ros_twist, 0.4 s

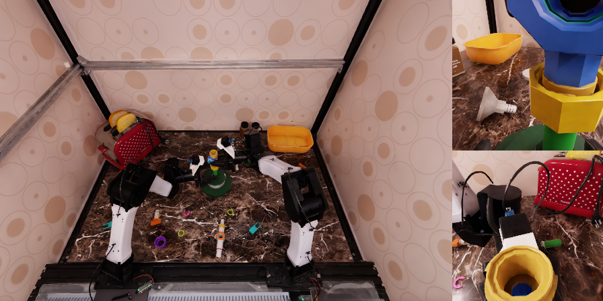R 398 -11 187, 7 97 -24, 100 -8 -4, 31. L 407 -1 90, 24 -97 -5, -97 -24 2, 68. Camera -131 -52 878, 64 -1 -77, -1 -100 1

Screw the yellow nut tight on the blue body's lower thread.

right_twist: {linear: {x: -0.002, y: 0.000, z: 0.000}, angular: {x: 0.00, y: 0.00, z: 0.00}}
right_gripper: {position: 0.020}
left_twist: {linear: {x: 0.003, y: 0.002, z: 0.002}, angular: {x: 0.01, y: 0.00, z: 0.01}}
left_gripper: {position: 0.068}
